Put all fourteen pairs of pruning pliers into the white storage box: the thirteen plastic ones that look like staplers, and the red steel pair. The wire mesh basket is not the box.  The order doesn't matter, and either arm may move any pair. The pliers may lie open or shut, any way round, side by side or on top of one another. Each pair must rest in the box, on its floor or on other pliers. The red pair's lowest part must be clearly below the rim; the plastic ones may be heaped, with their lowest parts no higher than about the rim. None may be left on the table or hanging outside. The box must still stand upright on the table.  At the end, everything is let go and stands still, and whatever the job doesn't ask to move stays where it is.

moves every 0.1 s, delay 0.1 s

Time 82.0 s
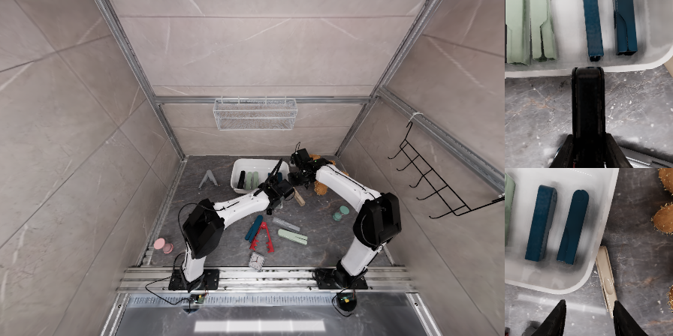C550 R559663364493593537598500520045 L523662348504587549600500491026

R511498493507491502500 L491469534
R509500495507491503500 L493485534498500503490
R508502496507491503500 L494495533497501504490
R506503498508491503500 L495500533497502503490
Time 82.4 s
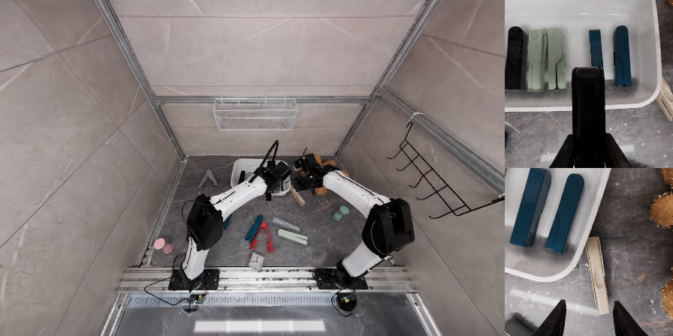C550 R563667361490592537596500526045 L521658360503587550600500494026

R505504498508492503500 L495501534498502502490
R504505499508492504500 L496504534
R503504500508492504500 L498507533
R501498503508494503500 L500504521
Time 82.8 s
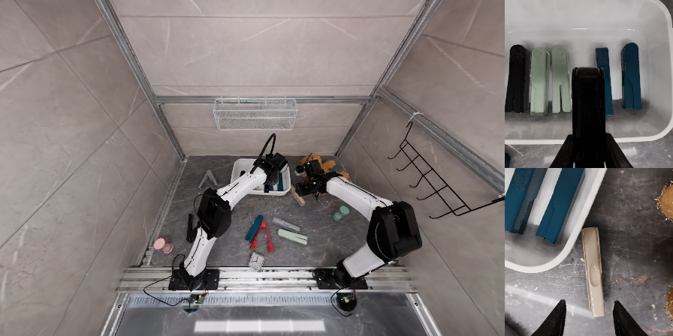C550 R567673359486592538594501533045 L520662374502587548600502494026

R500497503508494503500 L500505517
R499496503507495503500 L500503514
R501498501506495503500 L501501517
R501496501506496503500 L501500513
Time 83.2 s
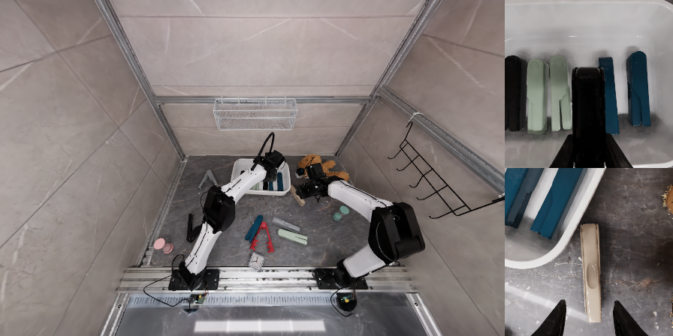C550 R568676358484591539593501537045 L520666380502588548600502493026

R500495501506497503500 L500500510
R499494501506497503500 L501499507
R499493501506497503500 L502498507500500499490
R499493501505497502500 L502498508
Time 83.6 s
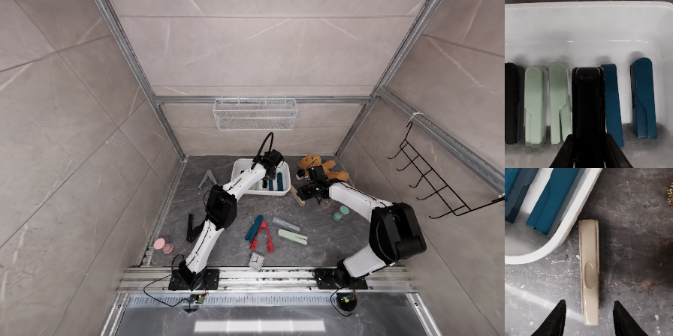C550 R569678358483590540592501538045 L520668382502588548600502492026

R500493501505498502500 L501498507
R499494501505498502500 L500498506
R500495500505498502500 L499498506
R500494500504498502500 L500497504
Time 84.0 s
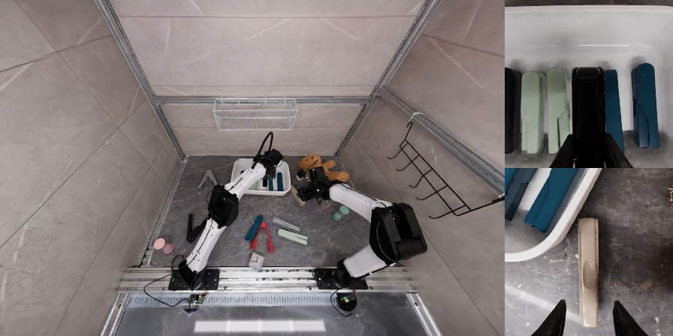C550 R570679357482590540592501540045 L520669385502588547600502493026

R499491501504498502500 L500495502
R498489502504499502500 L501494500
R497490502504499502500 L501493500
R497489502504499502500 L501492500
